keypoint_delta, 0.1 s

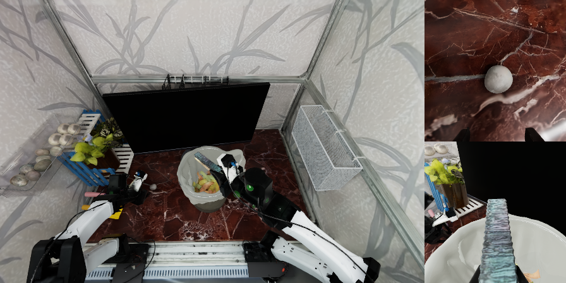R 12 550 331, -72 21 66, 67 0 74, 23. L -341 833 375, 24 81 53, 93 -3 -38, 48. Camera 894, 0 76 65, 100 0 0

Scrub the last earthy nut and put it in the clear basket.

R500500500515500517485500483 L503497506507493507500489515
